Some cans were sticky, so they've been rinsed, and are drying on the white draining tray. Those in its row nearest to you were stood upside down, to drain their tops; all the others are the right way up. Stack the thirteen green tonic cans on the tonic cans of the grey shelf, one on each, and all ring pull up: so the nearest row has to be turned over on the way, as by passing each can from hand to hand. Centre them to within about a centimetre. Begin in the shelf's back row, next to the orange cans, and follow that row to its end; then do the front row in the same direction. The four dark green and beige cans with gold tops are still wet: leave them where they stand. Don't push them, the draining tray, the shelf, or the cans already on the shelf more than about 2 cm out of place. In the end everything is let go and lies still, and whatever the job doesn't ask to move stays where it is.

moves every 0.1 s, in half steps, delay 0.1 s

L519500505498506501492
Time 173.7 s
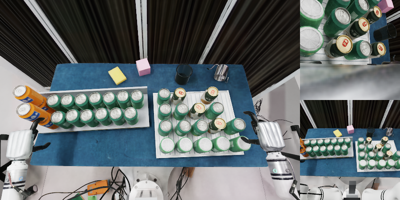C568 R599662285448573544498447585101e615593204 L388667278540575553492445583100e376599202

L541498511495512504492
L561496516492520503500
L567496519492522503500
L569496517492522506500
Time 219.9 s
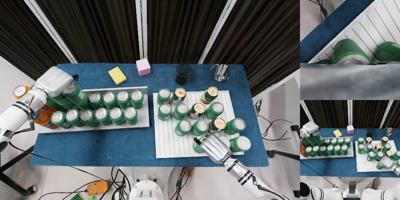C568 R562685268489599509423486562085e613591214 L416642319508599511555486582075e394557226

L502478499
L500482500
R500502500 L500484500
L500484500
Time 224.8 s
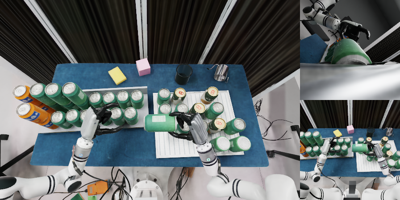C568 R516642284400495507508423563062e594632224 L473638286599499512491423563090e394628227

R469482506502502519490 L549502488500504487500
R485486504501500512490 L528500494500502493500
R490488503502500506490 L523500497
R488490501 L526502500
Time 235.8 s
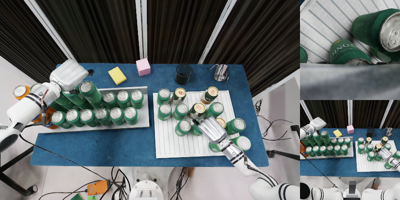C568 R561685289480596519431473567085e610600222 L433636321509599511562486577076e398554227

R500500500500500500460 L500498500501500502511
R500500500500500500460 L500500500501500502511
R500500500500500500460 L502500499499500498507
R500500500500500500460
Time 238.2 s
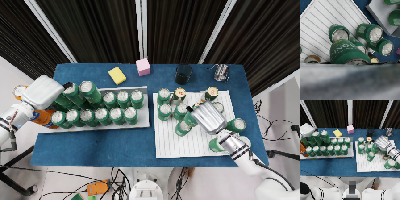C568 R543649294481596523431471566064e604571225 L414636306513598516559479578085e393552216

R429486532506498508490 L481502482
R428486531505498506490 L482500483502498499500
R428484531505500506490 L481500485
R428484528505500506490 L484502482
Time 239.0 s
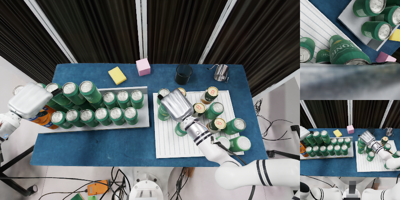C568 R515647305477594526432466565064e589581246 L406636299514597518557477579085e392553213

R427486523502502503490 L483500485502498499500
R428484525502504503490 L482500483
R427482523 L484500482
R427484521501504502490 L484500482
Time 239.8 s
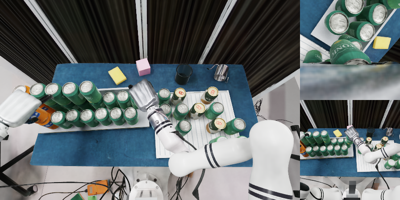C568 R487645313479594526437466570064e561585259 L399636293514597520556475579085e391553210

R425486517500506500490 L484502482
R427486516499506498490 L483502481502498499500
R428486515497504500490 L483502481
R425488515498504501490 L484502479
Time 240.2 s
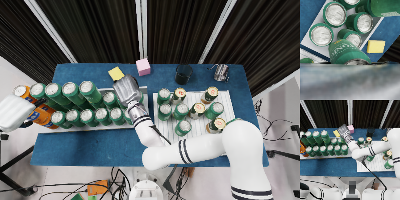C568 R473644317481595525439469573064e546585260 L395636290514597522555474579085e390554209

R430492514497506500490 L483502481
R433494511 L483502481
R440496511497504500490 L483502481500500497500
R449498509 L485502481
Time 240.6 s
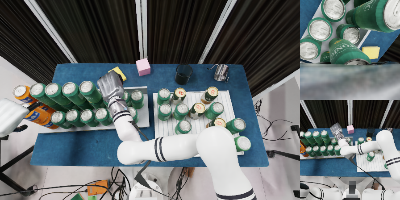C568 R461644319483596523441471575064e535586258 L392636287514596522555474579085e390554208

R466496506 L492504486
R474500505500502500490 L493502488
R475504507499504498490 L490502487
R474502502 L490502487500498500500
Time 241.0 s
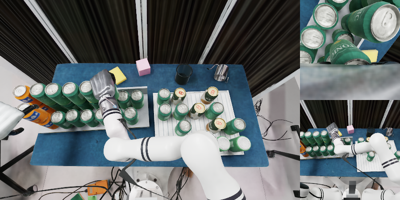C568 R454645321484596522443473577064e527588256 L389636284515596523555473579085e389555207

R481504502 L493502488
R488506504 L494502489
R490506503 L493500490
R490502503 L495502491
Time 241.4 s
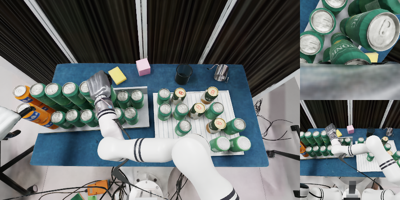C568 R451648321484596521443474578064e523590254 L387636282514596523554473580085e389555207

R492504503 L495502491
R495506504 L494502489
R497504502 L494502489
L498504494
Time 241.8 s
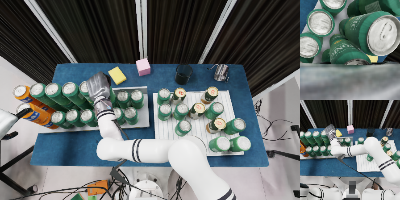C568 R450649321484596522443473577064e522591254 L385636281514596523554473580085e388556206

L502504496
L503502498
L503502498
L503502498
L503502498
hold
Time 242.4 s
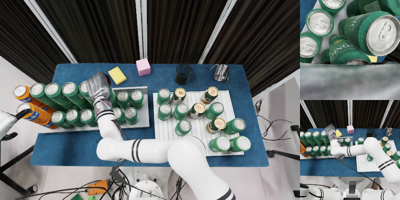C568 R450649321484596522443473577064e522592254 L385636280515596523554473580086e388556206

hold
hold
R500500500498502501526
R500500500498502501526
R500500500500500500520
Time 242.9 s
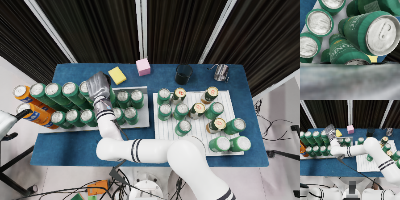C568 R450649321484596522443473578068e522592254 L385636280515596523554473580086e388556206

R500500500500500500506
hold
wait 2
R500480500 L510500507
R500458500 L521500514
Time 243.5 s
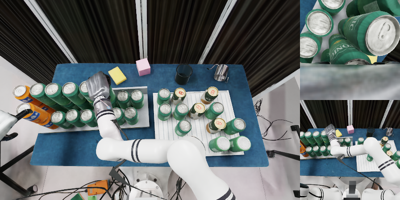C568 R450649321484596522443473578075e522590254 L386636280515596522554473580086e388556207

R503434500 L541498524500504497500
R507428500 L556498530502506496500
R516442498501498502500 L563500532502506496500
R525458496 L563500532501504494500
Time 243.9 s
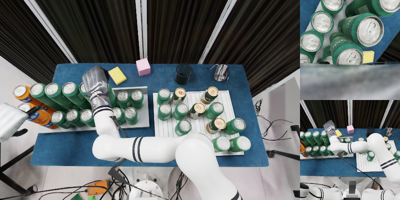C568 R451636320484596522443472577075e526583255 L396637285517596522556472578086e389555208

R535480496501496502500 L563500532499504496500
R536488495 L564500531499506496500
R542498495503496500500 L566500530499506496500
R544502494504494502500 L566500530499504496500
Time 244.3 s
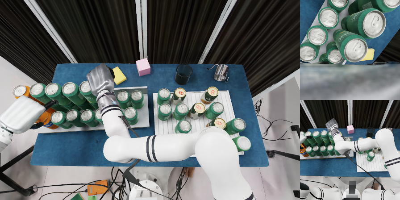C568 R458634318482596522441471575075e535580257 L408637291520596521558471576086e390555211

R551510494504494502500 L569500530499506496500
R551514491503494500500 L568502529498506494500
R551518491503496500500 L566502530499506496500
R552520493503494500500 L568502529499506496500
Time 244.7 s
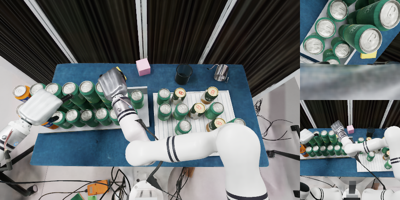C568 R468637316479595523438469572075e545580259 L421638297523595519560470574086e391555215

R555524490504494499500 L569502527496506495500
R557524489503494500500 L568502526498506497500
R556524487503494500500 L568502526498506497500
R558524490503494500500 L570506525496506495500
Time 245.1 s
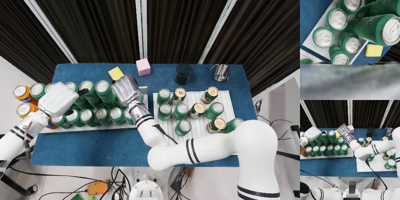C568 R479642314477594523435467569075e557583260 L434638303526595517563470572086e391557220

R557528486503492500500 L571506526498508497500
R560528486503494500500 L570508525496508498500
R559528485500494500500 L566512527497506500500
R559528485500494500500 L565514528497506500500
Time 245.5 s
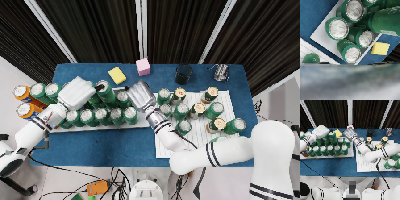C568 R490647310475594523432466565075e569587258 L447640309527595514566471569086e394561228

R561528484502494499500 L565518526496506498500
R561528481500494497500 L564520527
R561528481500494497500 L565524526497504500500
R561528481500494500500 L565524526497506500500
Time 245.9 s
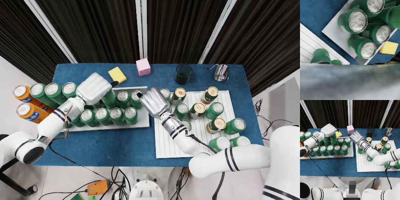C568 R502653307474594522429466562075e581589253 L460645314528595512568472568086e398565237

R561528481499494498500 L562524525498504501500
R562528482499494496500 L561526526500504503500
R561526481499494496500 L561530524
R564528481499496496500 L560530525500502503500
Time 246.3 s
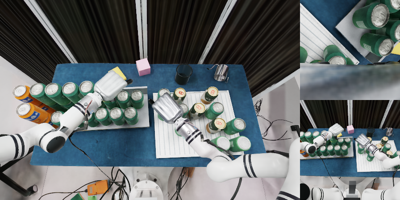C568 R513658302473594520426466559075e592589246 L471650320526596511570473566086e405571247

R564526481501496494500 L560530522
R563526480501496494500 L560530522502502503500
R558524480499496496500 L556530520
R555524483499496496500 L553528520504502502500
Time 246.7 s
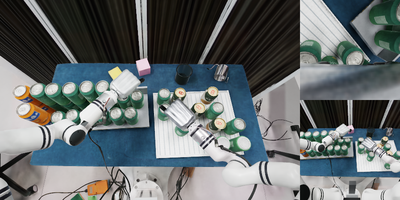C568 R525663298474595518424468557075e599589239 L483656325524596512572474565086e414577254

R550522487501496494500 L547524519
R546520485499496496500 L542524515504500502500
R528510491 L525514509
R526508495501498494500 L522512506
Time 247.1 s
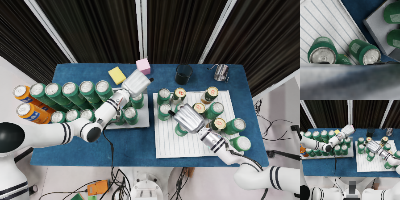C568 R533667295475595517422470555075e603588235 L491660328523596515572473563086e422583258

R525508493 L522512509501498502500
R525510493 L522510506
R521508494 L519510505501500502500
R518506494499498498500 L513508507
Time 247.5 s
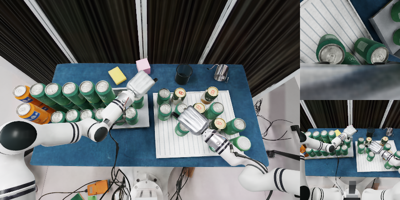C568 R536668294476596517421471554075e604587233 L494662329522596516572473564086e425585260

R518506497 L514508505503500500500
R513504497 L511506504
R515504496 L511506501
R516504495499498498500 L511506504
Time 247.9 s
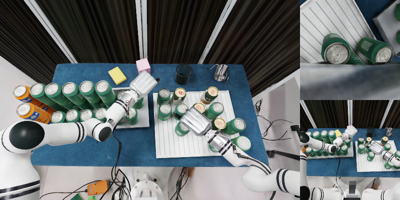C568 R539669293476596516421471554075e604587232 L497664330521596518572472563086e428587260

R515506496 L511506504501500502500
R509502498 L507502502
R504500499
hold
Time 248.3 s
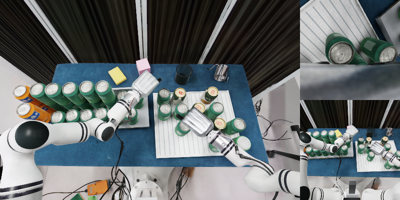C568 R540670292476596515420472554075e604587232 L498665330521596518573472563086e429588261

hold
hold
L522500499505502496500
L542498495511504494500
L559512492509502495500
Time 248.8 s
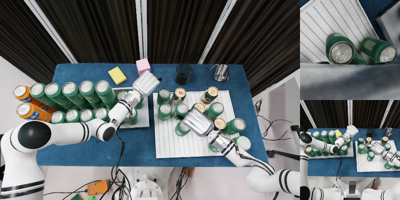C568 R541670292477596515420472553075e604586232 L501664331523595521573469561086e432591261

L565524496508496497500
L562534498498496501500
L558536500488498504500
L538538503490502503500
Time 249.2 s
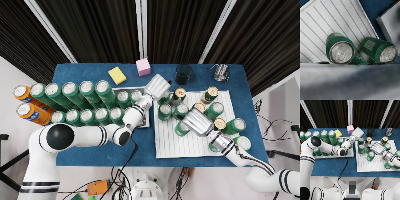C568 R541670292477596515420472553075e604586232 L513670331521595521571470563086e441598262

L524544502494504502500
L507532500
L503528498
L500528500
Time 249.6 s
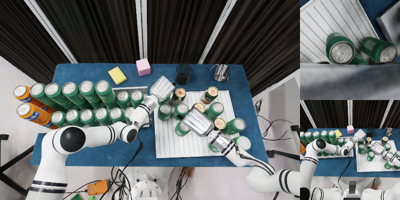C568 R541670292477596515420472553075e604586232 L516677331521596519572472563086e445602261

L500530497
L500524497
L500520497
L499518498
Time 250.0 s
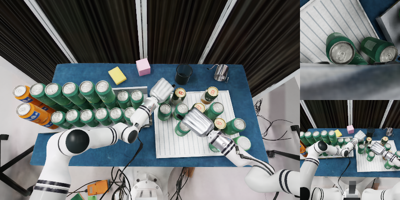C568 R541670292477596515420472553075e604586232 L516681331521596519572472563086e446606260

L499514498
L499516498
L502516499
L500516497
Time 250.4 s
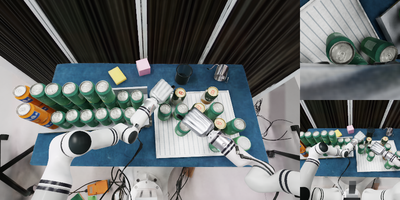C568 R541670292477596515420472553075e604586232 L516684331521596519572472563086e447608260

L500510497
L500504497
hold
hold
